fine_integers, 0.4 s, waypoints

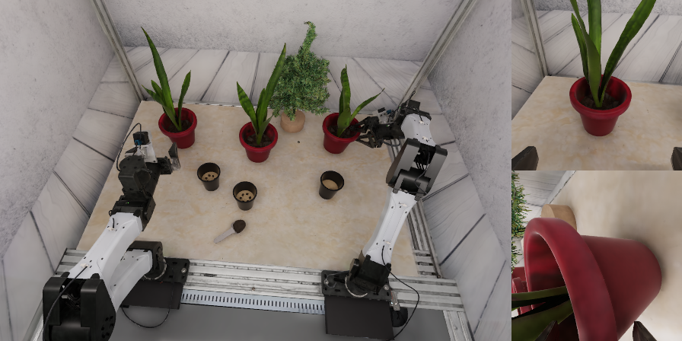R 529 -345 108, 39 69 -61, -18 -59 -79, 54. L 316 324 223, 98 8 -17, 8 -100 4, 95. Camera -174 -5 881, 55 3 -84, 7 -100 1
52882,-34510,10828,-22058,4250,-3491,5392,31567,32378,22335,-23819,-1372,-20022,9527

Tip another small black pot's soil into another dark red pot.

53287,-35115,11493,-22098,4553,-3952,5362,31568,32382,22348,-23815,-1376,-20027,9526
